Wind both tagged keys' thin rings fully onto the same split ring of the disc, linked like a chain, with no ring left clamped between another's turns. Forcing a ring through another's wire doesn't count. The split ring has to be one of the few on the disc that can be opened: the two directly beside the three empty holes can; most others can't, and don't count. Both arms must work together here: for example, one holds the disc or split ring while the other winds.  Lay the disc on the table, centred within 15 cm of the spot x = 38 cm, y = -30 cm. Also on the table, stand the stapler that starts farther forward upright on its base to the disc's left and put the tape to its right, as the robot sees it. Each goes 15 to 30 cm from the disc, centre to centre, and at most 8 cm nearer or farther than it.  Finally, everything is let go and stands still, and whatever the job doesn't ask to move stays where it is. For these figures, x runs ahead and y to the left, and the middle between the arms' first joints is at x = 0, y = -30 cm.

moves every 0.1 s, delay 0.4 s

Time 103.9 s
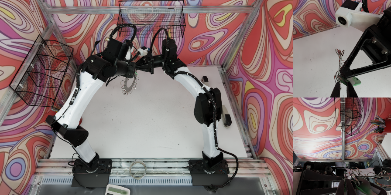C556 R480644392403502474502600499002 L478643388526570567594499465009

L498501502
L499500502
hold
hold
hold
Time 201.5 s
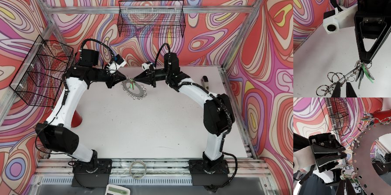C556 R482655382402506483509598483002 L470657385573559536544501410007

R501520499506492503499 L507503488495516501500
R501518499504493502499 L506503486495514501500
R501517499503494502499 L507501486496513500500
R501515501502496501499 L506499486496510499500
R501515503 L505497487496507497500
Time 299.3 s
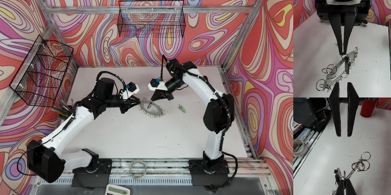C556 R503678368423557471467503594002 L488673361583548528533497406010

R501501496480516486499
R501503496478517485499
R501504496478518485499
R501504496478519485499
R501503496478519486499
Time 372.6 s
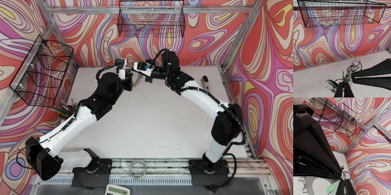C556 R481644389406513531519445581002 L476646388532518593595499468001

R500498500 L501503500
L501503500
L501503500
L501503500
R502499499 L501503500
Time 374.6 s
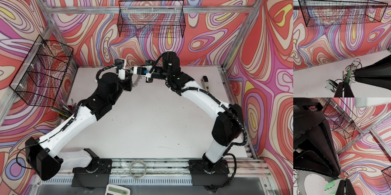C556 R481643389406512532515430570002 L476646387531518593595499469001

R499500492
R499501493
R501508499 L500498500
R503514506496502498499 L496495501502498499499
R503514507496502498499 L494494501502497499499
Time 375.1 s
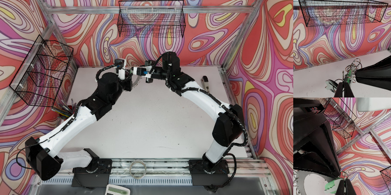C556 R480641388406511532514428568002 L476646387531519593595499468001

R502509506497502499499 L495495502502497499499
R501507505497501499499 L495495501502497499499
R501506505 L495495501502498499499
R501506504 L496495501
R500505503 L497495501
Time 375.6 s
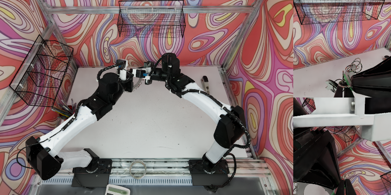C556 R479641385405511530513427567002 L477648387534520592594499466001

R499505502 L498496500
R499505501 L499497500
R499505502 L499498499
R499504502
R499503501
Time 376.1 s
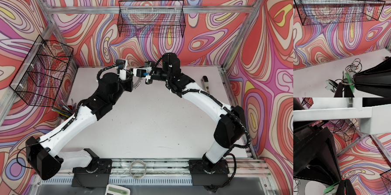C556 R480641386406511531514428568002 L477647387533519592594499467001

R499502501
hold
hold
hold
hold
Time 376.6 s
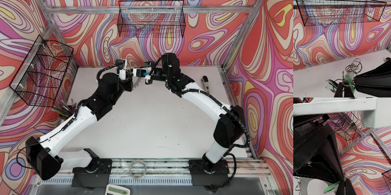C556 R480642386406512531514429569002 L476647387532519593595499468001

hold
R503500499
R506500499
R507503498
R507506496
R505505495
R503502493
R503497493
R501492494503499502499
R499490495503499502499
R498489496503499502499
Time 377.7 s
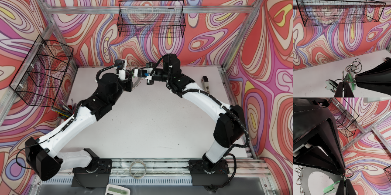C556 R482646388406514532514430570002 L476646387532519593595499467001

R497489496503499502499
R497489497503499502499
R496489497503499502499
R496489497503499502499
R496489497503499502499
R497489496503499502499
R497489496503499502499
R497490496503499502499
R498491496503499502499
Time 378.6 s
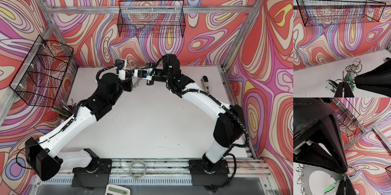C556 R482646388406514532514430571002 L476646387532518593595499468001

R498492497
R499493497
R499493497
R499494497
R499494497
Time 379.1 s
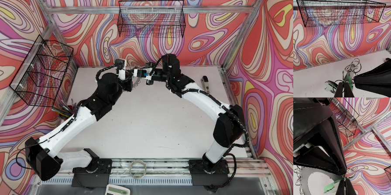C556 R481645388406514532514430570002 L476646387532518593595499468001

R499495497
R499495497 L500502500
R499496497 L500502500
R499496497 L500502500
R499496497 L500502500
R499496497 L500502500
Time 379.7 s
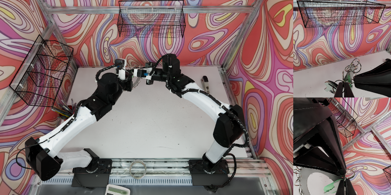C556 R481645388406513533515429569002 L476646387532517593595499468001

R499496497 L500502500
R499496497 L500502500
R499497497 L501502500
R499497497 L501503500
R499498497 L501503500
R500498497 L501504500
R500498497 L501504500
R500498498 L501503500
R500498498 L500503500
R500498497 L500503500
R500498498 L500503500
R500498498 L501503500
R500499498 L501503500
R500498498 L500503500
R500499498 L500503501
R502499497 L500503500
R505498496 L501502500
R507498496 L501502500
R509498496
R508497496
R506499497
R507508509497503497499 L497493499
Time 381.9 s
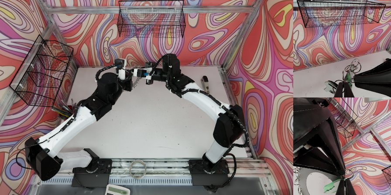C556 R481644388406512533515429569002 L476646387532518593595499468001

R507518521495508495499 L495486498504498497499
R508521525494509495499 L495486498504498497499
R508524526493510494499 L495486499504498497499
R508526526493510494499 L496487499504498497499
R508526527493510494499 L497489499504498498499
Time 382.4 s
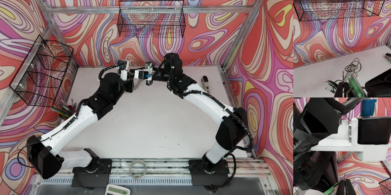C556 R480637381403506524512426566001 L477650388533523592594500466001

R508526527493510494499 L498492500503499498499
R508526527493510494499 L498496501
R507526525493510494499
R506523521494508495499 L501502500
R505516515495506496499 L501503500
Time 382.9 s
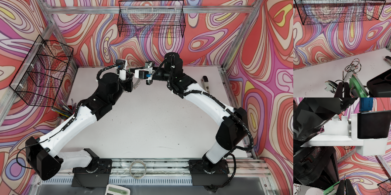C556 R480636380403505524512425565001 L476647387532519593594499467001

R503508507498503498499 L501503500
R501504502 L500503500
L500503500
L501503500
L501503500
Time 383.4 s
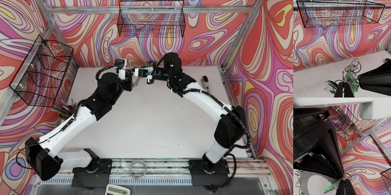C556 R482642386405512531513428569001 L476645387532517593594499467001

L500503500
L500502500
hold
hold
hold
R497501498
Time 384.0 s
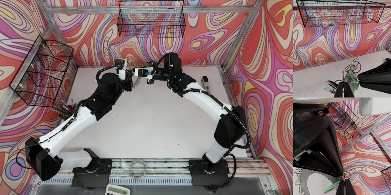C556 R482642387406512531514429569001 L476646387532518593595499467001

R495502497
R494502498
R495501499
R496501499
R497499498
R497499498
R497499498
R497499498
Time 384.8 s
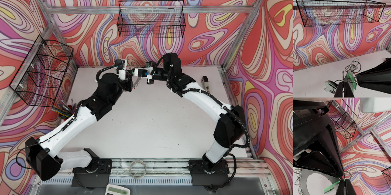C556 R482643387406513531513429569001 L476646387532518593595499467001

R497499498
hold
hold
hold
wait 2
R499501500
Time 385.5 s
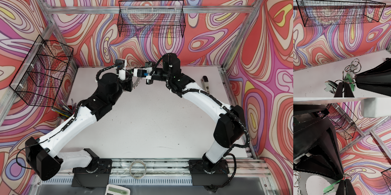C556 R481643387406512531514428568001 L476646387532518593595499468001

R499501500
R498501501
R498501501
R498500502
R498500502
R499499502
R499497503
R500496503
R500496504
R501495503
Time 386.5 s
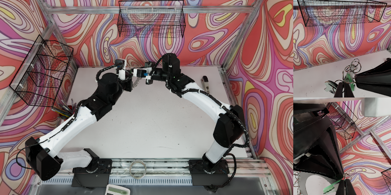C556 R481643387406512532514428568001 L476646387531518593595499468001

R501495503
R501495502
R501495502
R501496502
R501496502
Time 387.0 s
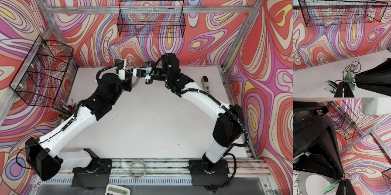C556 R480643387406512532514428568001 L475646387531518593595499469001

R501497501
R501498500
R501498500
R501498500
R500498500
R500498500
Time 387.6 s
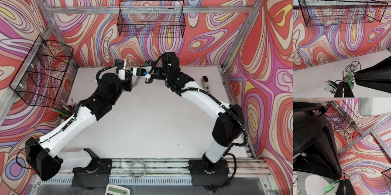C556 R480643388406512531513429569001 L475646387531518593595499469001

R500498500
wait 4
R503498500
R505498499
R506499497498497498499
R506500495495494495499
R505500495493491492499
R503501496492489490499 L497501501
R500506497494491492499 L496503501498498502499
R498508496496494494499 L497506501498498502499
R498510496498497496499 L497506500498498502499
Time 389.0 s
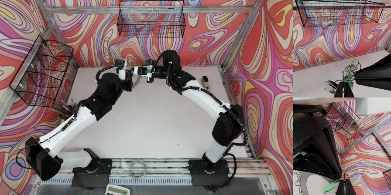C556 R481641387405515528510431571001 L477646387533517593594498467001

R497509497499498497499 L497506501498498502499
R498507498 L497504501
R499506499 L498503501
R499505499 L498501501
R499504499 L498501501
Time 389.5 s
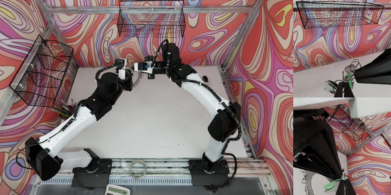C556 R481641388404522520501434575001 L476645387533517593594498467001

R500504499
R500503499
R500503499
R500502499
R500502499
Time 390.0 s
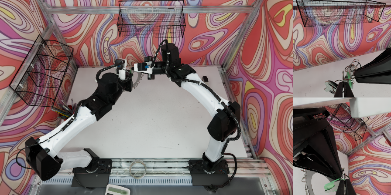C556 R481641388404522519500435576001 L476646387532518593595499467001

hold
hold
hold
hold
hold
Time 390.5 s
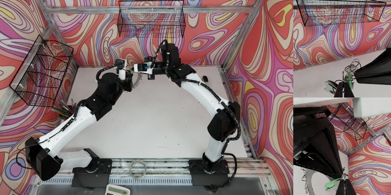C556 R481642387405523519499434575001 L476646387532519593595499468001

R499501499
R498501498
R497501499
R497501500
R497501501
R496501502
R497501502
R497501501
R498500501 L502499500
R498500501 L502499500
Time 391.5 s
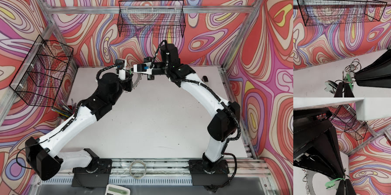C556 R480642387405523518498434575001 L476647387531519593595499468001

R498500501 L502499500
R498501500 L501499500
L501498500
L502498500
L502498499
L502499499
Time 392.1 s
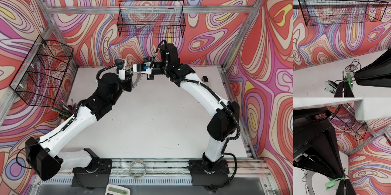C556 R480642387405523519499434575001 L475647387530519593595500469001

L502498499
L502498499
L502498500
R500501501 L502498500
R500501502 L502498499
R500500503 L502498500
R500500503 L502498500
R501500504 L502499499
R502500504 L502498499
R502499504 L502498499
R503499505 L503498499
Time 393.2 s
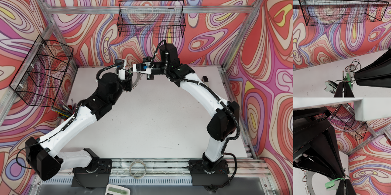C556 R480642388405523519499435576001 L475647388530519593595500469001

R503499505 L503498499
R504499506 L503499498
R504499505 L503499498
R504500505 L502500499
R504500505 L502500499
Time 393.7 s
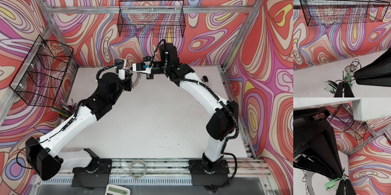C556 R479642388405523518499435576001 L475647388530519594595500470001

R504500505 L502500498
R504500505 L502500499
R503500504 L502500499
R502499503
R501499503
R501499503
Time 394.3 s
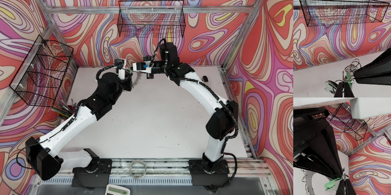C556 R480642388404523518498435576001 L475646388530518594595499470001

R501500502
R501500502
hold
hold
hold
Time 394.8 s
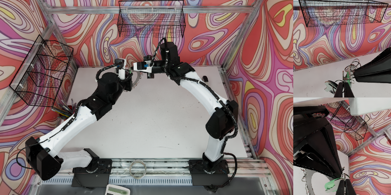C556 R480642389404523517498435576001 L475646388531518593595499469001

R500499502
R500498502
R500498503
R500497503
R500496503
R500496503
R500496503
R500496503
R500497503
R500497503
R500496503
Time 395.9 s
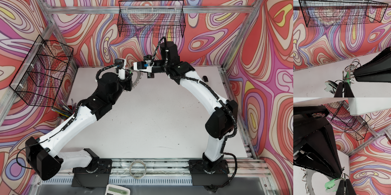C556 R480641389404524517497435576001 L475646388531518593595499469001

R500497503
R500497503
R500497503
R500497503
R500497503
R500497502
R501497502
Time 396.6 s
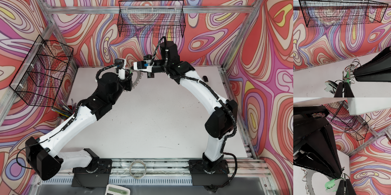C556 R480641389404524516497436577001 L475646388530518594595499469001

R501497502 L501502499
R501498502 L501502499
R501498502 L501502499
R500498502 L501502499
R501498502
R501498502
R500498502
R501497502
R502497503
R503497503
R504496503
R504496503
R505496504
R505496504
R504496504
R504496504
R502497501 L499502500
R502497501 L499502500
R502498501 L499502500
R502498501 L499503500
R502498501 L499503500
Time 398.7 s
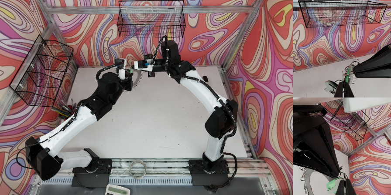C556 R481641390404523516497435576002 L476646388531517593595499469001

R502499501 L499503500
R501499501 L498503500
L498503500
L498503500
L498503500
L498503500
L499503500
L499503500
L498503500
R502500501494503503499 L499503500
R502501501487505505499 L500502500500501500499
R503502501482507508499 L500502500
R504501501479509509499 L501501500501502500499
R505499500478510510499 L503499499502503499499
R504498499477510510499 L503498500502503499499
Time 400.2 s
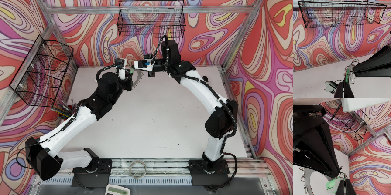C556 R481641390404523516498437578001 L476645388531517593595499469001

R504497499476510510499 L502496500503503499499
R504495498476510510499 L502494500503503498499
R504496497476510510499 L502494500504503498499
R504497497476510510499 L503494500504503498499
R504497496476511509499 L503495500503503499499
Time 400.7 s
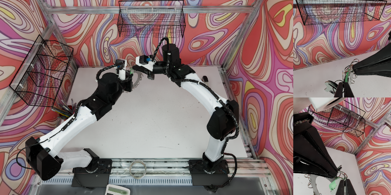C556 R482643390404519519510458590001 L476647387532520593594499467001

R504497496475512508499 L503494500503503499499
R504498495474513506499 L503495500503505499499
R505500495473514505499 L504496500504506499499
R506502494472513503499 L505497500505507498499
R508505494471513502499 L507499499505508498499
